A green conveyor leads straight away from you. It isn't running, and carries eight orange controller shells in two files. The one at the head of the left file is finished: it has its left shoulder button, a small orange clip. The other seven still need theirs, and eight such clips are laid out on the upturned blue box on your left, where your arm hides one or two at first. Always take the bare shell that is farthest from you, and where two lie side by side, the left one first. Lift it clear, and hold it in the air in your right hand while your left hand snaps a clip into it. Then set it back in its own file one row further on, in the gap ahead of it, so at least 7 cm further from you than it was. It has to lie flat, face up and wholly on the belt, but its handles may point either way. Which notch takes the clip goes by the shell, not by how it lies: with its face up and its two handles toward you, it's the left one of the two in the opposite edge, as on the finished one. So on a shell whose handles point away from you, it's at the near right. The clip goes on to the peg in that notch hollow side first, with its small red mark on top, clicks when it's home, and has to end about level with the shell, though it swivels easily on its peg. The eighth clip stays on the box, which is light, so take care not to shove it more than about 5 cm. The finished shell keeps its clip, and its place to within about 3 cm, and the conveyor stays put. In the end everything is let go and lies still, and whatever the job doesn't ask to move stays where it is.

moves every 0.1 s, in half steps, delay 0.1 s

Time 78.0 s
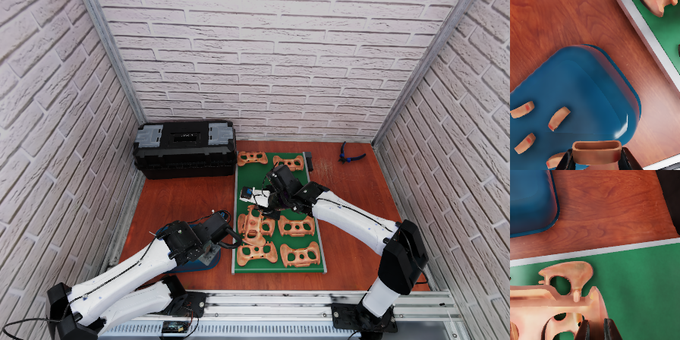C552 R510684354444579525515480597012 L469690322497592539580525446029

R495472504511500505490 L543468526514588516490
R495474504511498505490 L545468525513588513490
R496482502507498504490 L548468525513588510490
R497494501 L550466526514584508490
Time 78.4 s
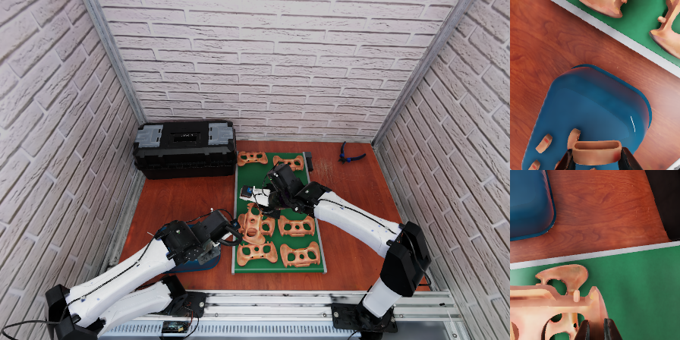C552 R509680355443577528515476596012 L472689324504591541547535419029

L554466526514582508490
R501506498 L565474528511568509490
R501506498 L576480530510554511490
R501504498 L582488531508534507490
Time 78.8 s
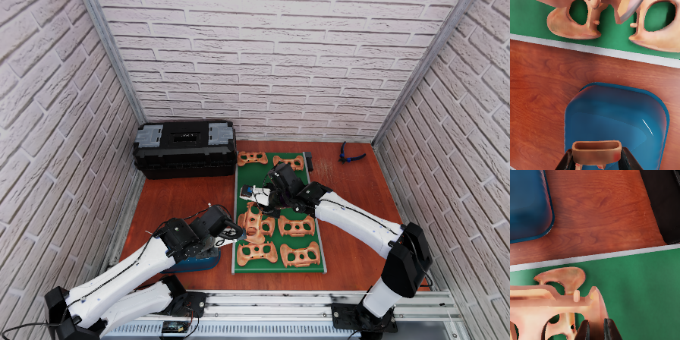C552 R509680355442576529515475596012 L477686327511590542509541409029

L585494530508518507490
L567492529508506502490
L553484528509498496490
L535480524508494491490
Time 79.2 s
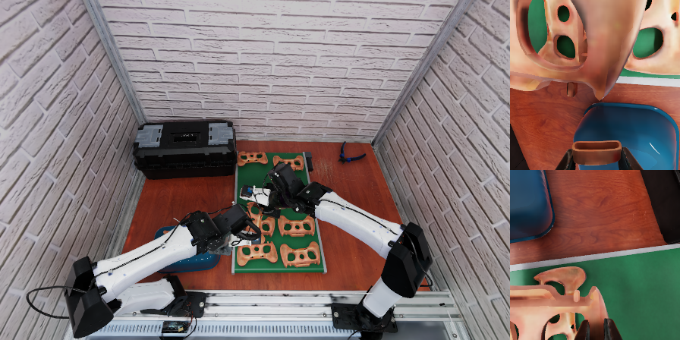C552 R509680355442576529515475596012 L486689330507591540495541409029

L527482517506494490490
L521484512505494489490
L522484511505496489490
L522484511503496488490
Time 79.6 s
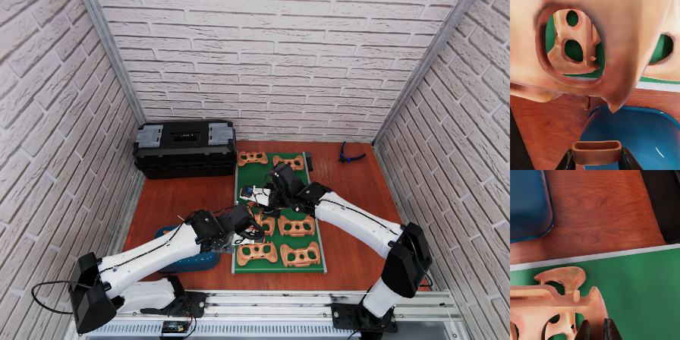C552 R509680355442576529515475596012 L487688330506591542496542409029

L522486511502496489490
L518488509502498489490
L514494504501498494490
L507500500
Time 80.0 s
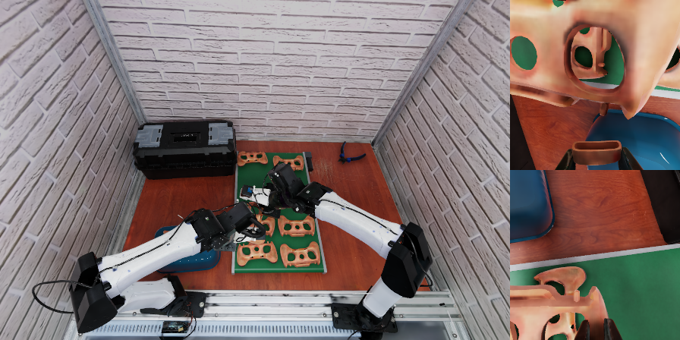C552 R509680355442576529515475596012 L489686332508590544499544410029

L504500498
hold
hold
hold
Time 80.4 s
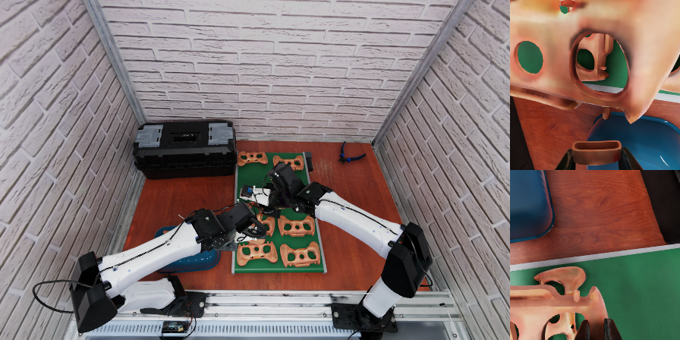C552 R509680355442576529515475596012 L489686332509589544500544410029

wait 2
R500502500504496498490 L506502494494498494490
R500502500508492495490 L512504488490494489490
R500502500507492497490 L519502488490498485490
R500502500504494498490 L524500491492500486490
L529498494495504485490
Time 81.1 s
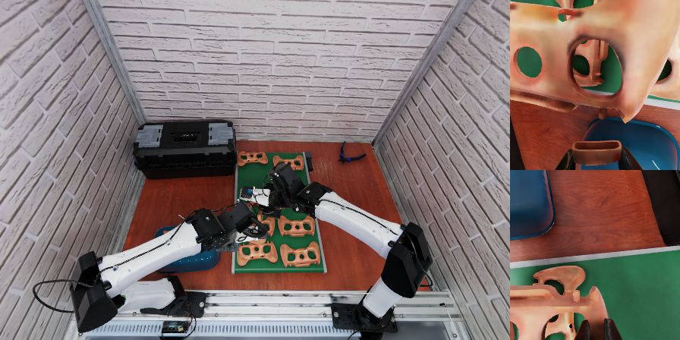C552 R509680355442576529512473595012 L491687331513590541503541409029

L530496497496506484490
L533494496496508484490
L533494496496508484490
L532492498498510485490
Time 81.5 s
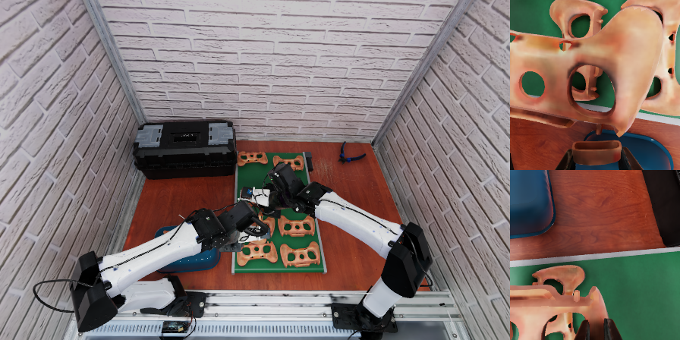C552 R509680355442576529511472595012 L496686330521590538504538408029

L532490498498510485490
R488490504503502507490 L541484502500512481490
R477480507505502510490 L553476504504512474490
R464468509507502519490 L568464508506514466490
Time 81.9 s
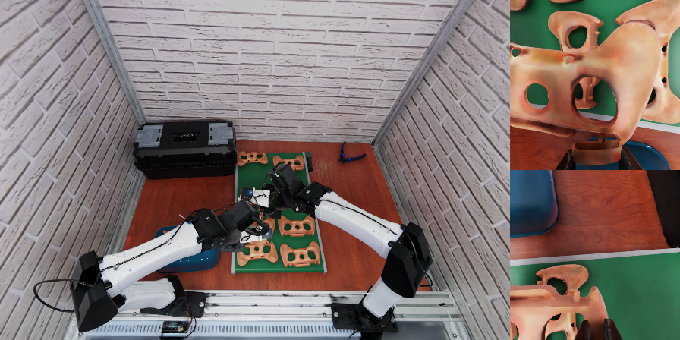C552 R509680354442577527510473596012 L497686329523590537503537407029

R454456510509502524490 L579454508509516461490
R441442509510500530490 L596442512510520452490
R430432507510500537490 L610430511513522447490
R433434506510500534490 L603432511512520449490
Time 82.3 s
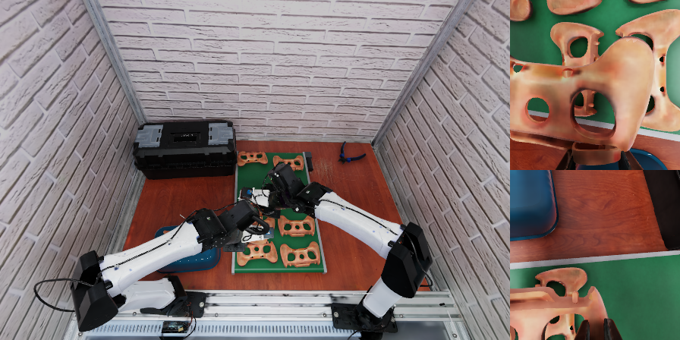C552 R508680354441576528510473596012 L499686329527589536503537407029

R434436504510500534490 L598432513513520452490
R436436505510500534490 L598434513513520452490
R436436505510500534490 L598434513513520452490
R436436505508500533490 L598434513513518452490
